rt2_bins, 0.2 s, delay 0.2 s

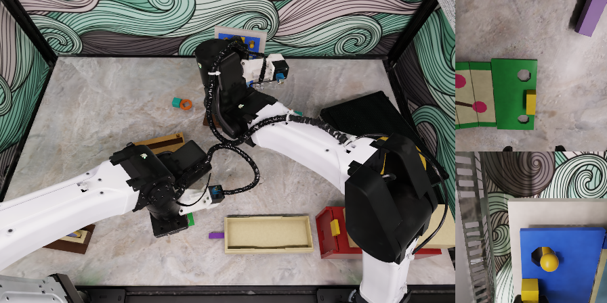R 507 -31 276, 97 -18 -13, -13 1 -99, 9. L 174 107 86, 0 -1 -100, -95 -30 0, 29. Camera 11 -5 708, 47 -1 -88, 0 -100 1

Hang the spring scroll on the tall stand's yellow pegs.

0 127 127 127 129 131 123 255 128 128 128 128 128 128 176
